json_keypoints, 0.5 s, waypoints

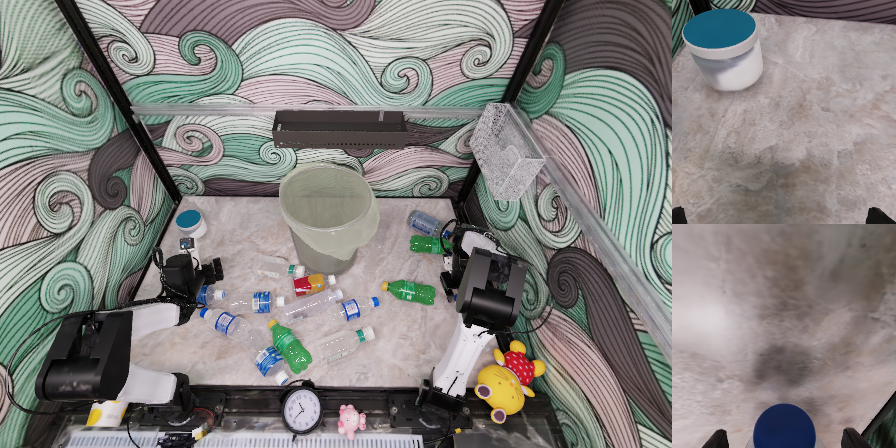R 295 -445 37, -23 -18 -96, 11 -98 15, 58. L 377 343 94, 86 18 -48, 19 -98 -3, 94. Camera -127 -71 879, 64 0 -76, 1 -100 0
{"right": {"points": [322.3, -423.7, 152.2, 290.8, -406.5, 31.2, 299.4, -483.2, 43.3]}, "left": {"points": [273.8, 322.0, 151.3, 387.6, 287.1, 92.4, 366.4, 399.2, 95.5]}}

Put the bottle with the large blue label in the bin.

{"right": {"points": [319.5, -424.5, 140.5, 289.8, -414.1, 20.3, 297.0, -477.7, 30.5]}}
